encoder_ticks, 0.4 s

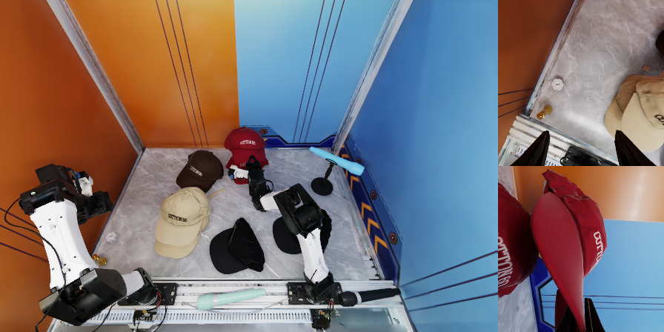R joints 31 123 65 59 26 -93, 524 -81 171, 100 8 2, -3 5 100, 6. L joints 36 71 85 -81 4 11, 207 439 266, 37 17 -92, 42 -91 0, 66. Camera -134 -64 891, 65 0 -76, 0 -100 0
2400,3448,2786,2724,2349,990,6,2460,2852,3017,1122,2099,2170,66

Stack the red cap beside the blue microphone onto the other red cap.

2400,3474,2782,2745,2348,988,0,2460,2852,3017,1122,2099,2170,66
